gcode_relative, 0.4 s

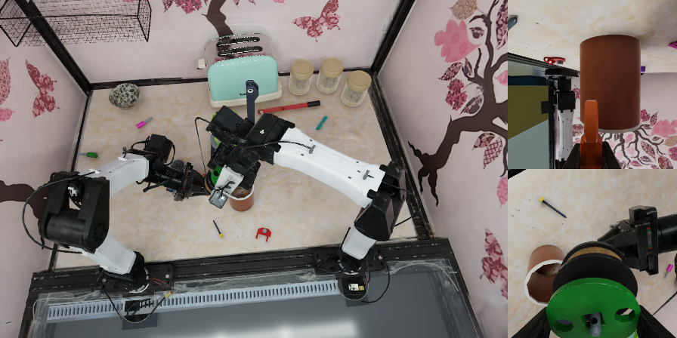R 204 24 228, 10 41 -91, 45 80 41, 71. L 219 81 112, -22 -88 -42, 97 -24 0, 14. Camera -133 -28 915, 45 -3 -89, -8 -100 -1

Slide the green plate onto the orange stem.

T1 G91 G1 X1.8 Y4.5 Z-9.0 A0.0 B0.0 C0.0 S30.1
T2 G91 G1 X0.0 Y0.0 Z0.0 A0.1 B-0.1 C-0.1 S0.0
